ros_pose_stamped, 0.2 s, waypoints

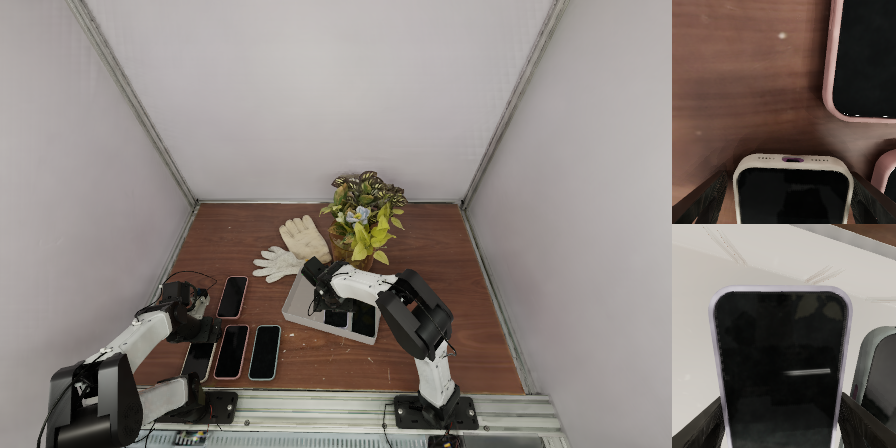R 282 -51 21, 20 -4 -98, -2 -100 3, 76. L 188 348 16, 18 2 -98, 3 -100 -1, 88. Camera -111 -77 880, 65 3 -76, 2 -100 -2
right_pose: {position: {x: 0.2819, y: -0.0505, z: 0.0215}, orientation: {x: 0.995, y: -0.008, z: 0.099, w: 0.018}}
right_gripper: {position: 0.0765}
left_pose: {position: {x: 0.1882, y: 0.3483, z: 0.0156}, orientation: {x: -0.996, y: -0.015, z: -0.092, w: 0.009}}
left_gripper: {position: 0.0875}

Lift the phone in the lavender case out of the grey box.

right_pose: {position: {x: 0.2819, y: -0.0534, z: 0.0245}, orientation: {x: 0.995, y: -0.007, z: 0.099, w: 0.013}}
right_gripper: {position: 0.0354}
left_pose: {position: {x: 0.1852, y: 0.3483, z: 0.0167}, orientation: {x: -0.996, y: -0.012, z: -0.086, w: 0.012}}
left_gripper: {position: 0.0874}
